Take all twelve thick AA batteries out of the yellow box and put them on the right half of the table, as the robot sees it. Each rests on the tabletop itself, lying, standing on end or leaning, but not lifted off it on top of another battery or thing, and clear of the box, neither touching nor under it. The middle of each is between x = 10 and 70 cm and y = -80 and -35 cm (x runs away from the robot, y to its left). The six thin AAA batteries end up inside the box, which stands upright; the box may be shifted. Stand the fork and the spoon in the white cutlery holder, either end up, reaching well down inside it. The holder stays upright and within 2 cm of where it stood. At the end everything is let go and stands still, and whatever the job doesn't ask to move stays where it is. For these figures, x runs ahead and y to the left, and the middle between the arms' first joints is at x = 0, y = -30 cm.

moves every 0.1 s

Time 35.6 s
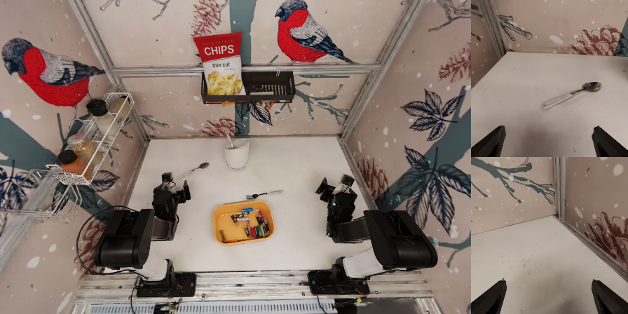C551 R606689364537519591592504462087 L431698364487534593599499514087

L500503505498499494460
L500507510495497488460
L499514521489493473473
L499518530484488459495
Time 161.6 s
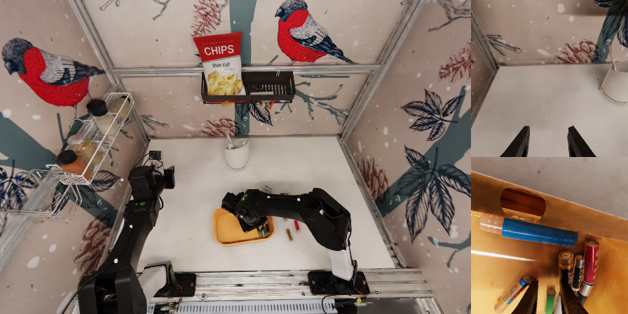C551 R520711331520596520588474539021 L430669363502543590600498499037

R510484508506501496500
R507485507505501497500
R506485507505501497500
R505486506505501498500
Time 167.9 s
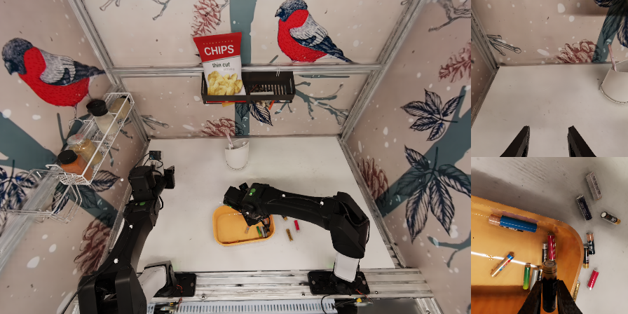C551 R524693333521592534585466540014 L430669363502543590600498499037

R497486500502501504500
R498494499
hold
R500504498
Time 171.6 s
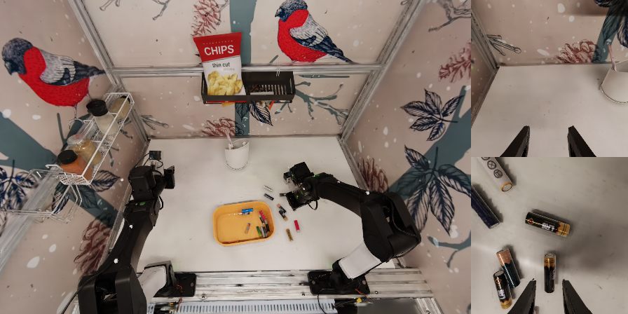C551 R562703353492597525592497540034 L430669363501543590600498499037

R459427485514505505538
R440457469516508505521
R431479467519513506500
R429491472523519509500
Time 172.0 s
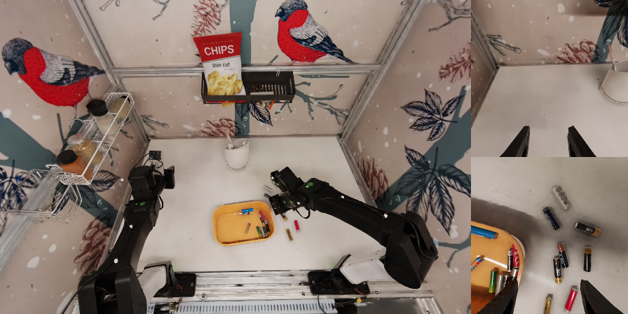C551 R542691341489591539591493541063 L430669363501543590600498499037

R430494478526522512500
R430494489529524515500
R430499495530524517500
R450515510525521515500
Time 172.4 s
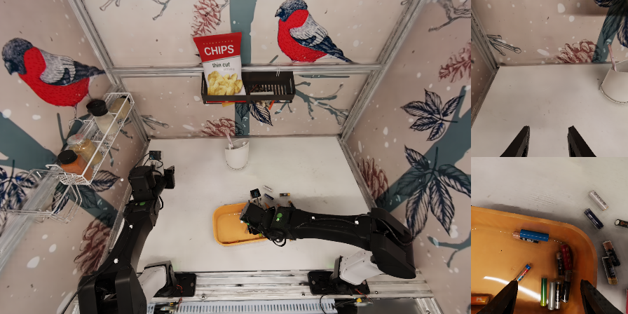C551 R520696330490580559595489530063 L430669363501543590600498499037

R467523523520517515500
R483518530515513514500
R492515527511509511500
R492503520508505510500
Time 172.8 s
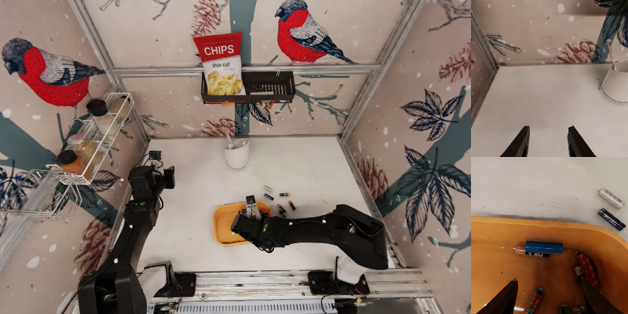C551 R516706334492573568598493519063 L430669363501543590600498499037

R491496515506503508500
R493493511505502506500
R496494509504502504500
R497495508504502503500
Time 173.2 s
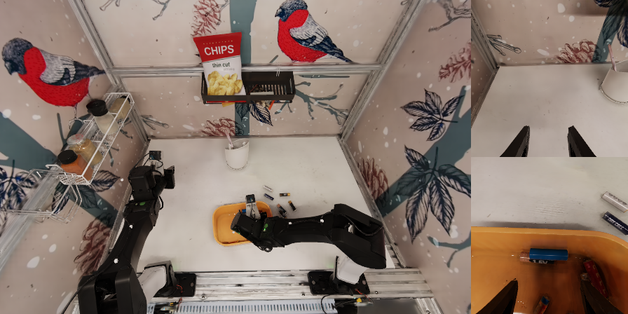C551 R514705335489571570598497518063 L430669363501543590600498499037

R498496508503502503500
R499497506503502502500
R500498504
hold
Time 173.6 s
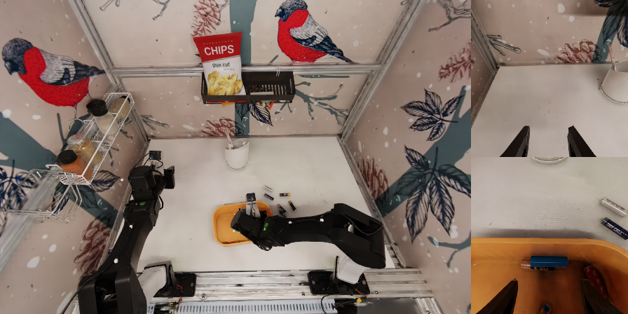C551 R514704337489569572599499517063 L430669363501543590600498499037

hold
hold
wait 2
R499508507
R497515514499501500500
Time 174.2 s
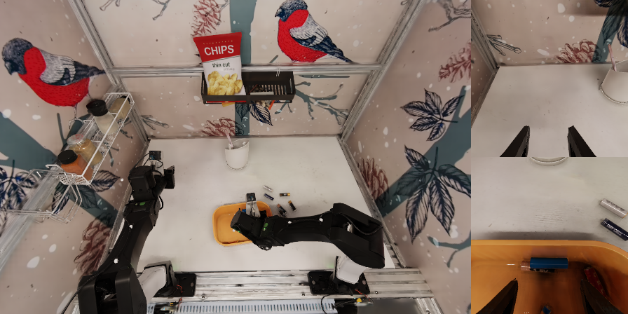C551 R514704338489568572599499516063 L430669363501543590600498499037

R496518518
R494516518
R489507513500498503500
R488503511500498504500
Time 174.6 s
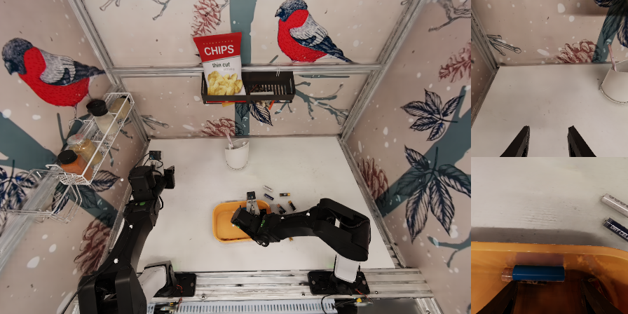C551 R516712343494569572599495513063 L430669363501543590600498499037

R488499507500498504500
R489496505500498504500
R490496503499497503500
R490496502499498503500
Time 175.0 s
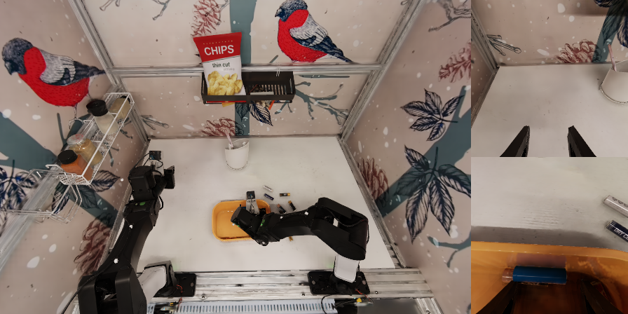C551 R515712344493568573599496513063 L430669363501543590600498499037

R490496502499498503500
R490496502499498503500
R492497501499498503500
R494498501
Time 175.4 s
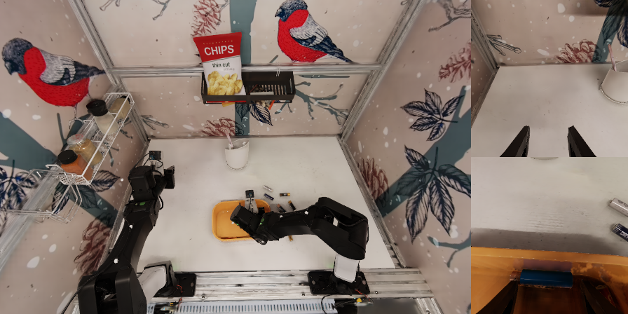C551 R513711345491569572599498514063 L430669363501543590600498499037

R497499499
hold
hold
R500499500500500500477
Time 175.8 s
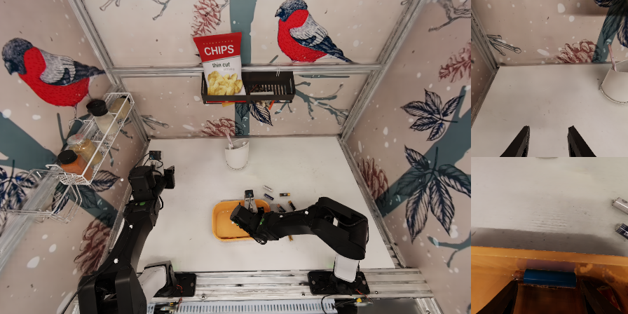C551 R513711344490569572599499515063 L430669363501543590600498499037

R501499500500500500477
R500499500500500500488
R501499500501500500493
R502492495500500500493
R502486489500500500493
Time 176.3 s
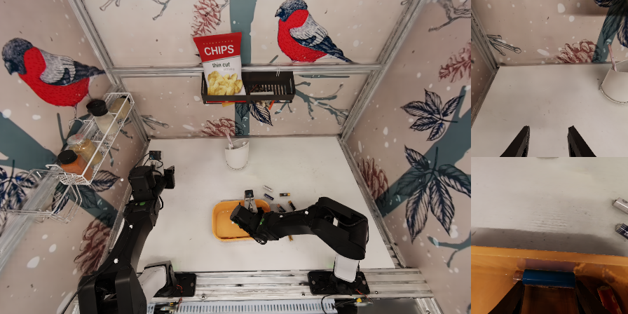C551 R512712344489569572599499515049 L430669363501543590600498499037

R503466490
R502446493
R500440497
R501447498
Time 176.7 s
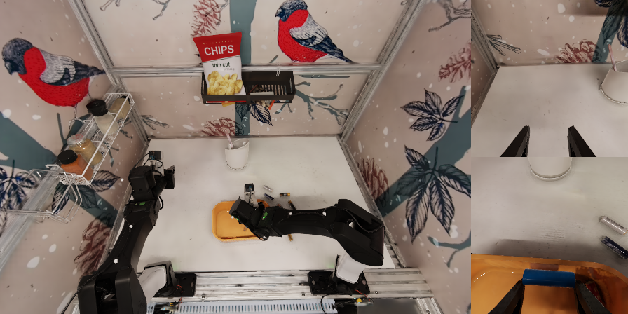C551 R511697344487568572599502516049 L430669363501543590600498499037

R507473495
R510493494499501495490
R508500494499501496490
R505498496
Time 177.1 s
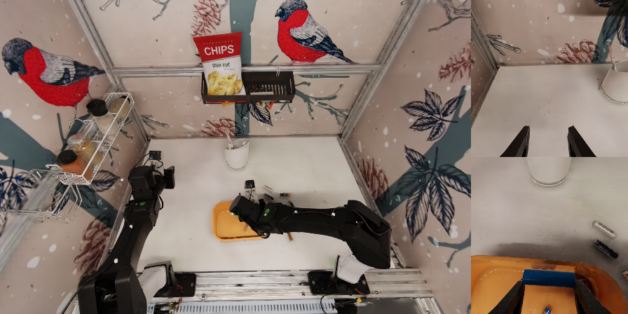C551 R513693344489569571599499516049 L430669363501543590600498499037

R503496497
R502496497
R501495498
R501495499
